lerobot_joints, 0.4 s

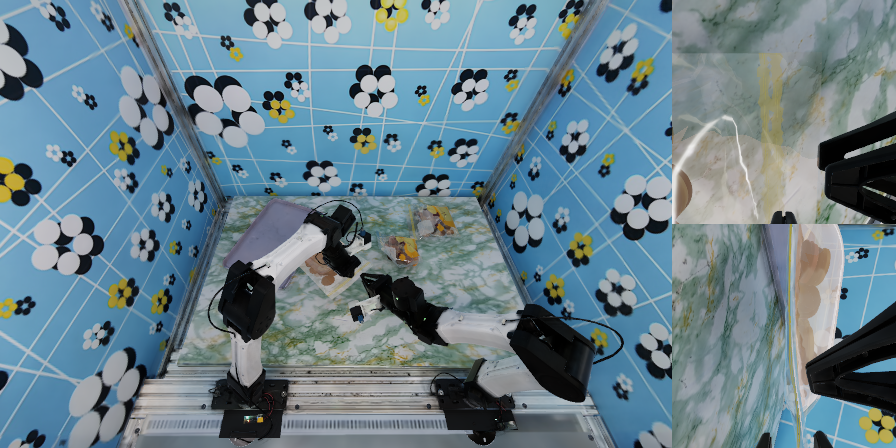R joints 50 82 28 34 11 -89, 285 -19 130, 74 58 -34, 24 25 94, 22. L joints -34 109 96 -66 22 12, 296 25 138, -7 -40 -91, -74 -59 32, 2. Camera -117 67 886, 63 0 -77, 0 -100 -1
{"right_j1.pos": 49.9, "right_j2.pos": 82.3, "right_j3.pos": 28.1, "right_j4.pos": 34.0, "right_j5.pos": 10.9, "right_j6.pos": -89.1, "right_grip.pos": 23, "left_j1.pos": -34.5, "left_j2.pos": 109.1, "left_j3.pos": 96.0, "left_j4.pos": -66.1, "left_j5.pos": 21.7, "left_j6.pos": 12.0, "left_grip.pos": 2}

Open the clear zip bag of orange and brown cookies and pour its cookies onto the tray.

{"right_j1.pos": 49.3, "right_j2.pos": 86.5, "right_j3.pos": 30.7, "right_j4.pos": 36.2, "right_j5.pos": 10.3, "right_j6.pos": -89.9, "right_grip.pos": 22, "left_j1.pos": -34.5, "left_j2.pos": 109.1, "left_j3.pos": 96.0, "left_j4.pos": -66.1, "left_j5.pos": 21.7, "left_j6.pos": 12.0, "left_grip.pos": 0}
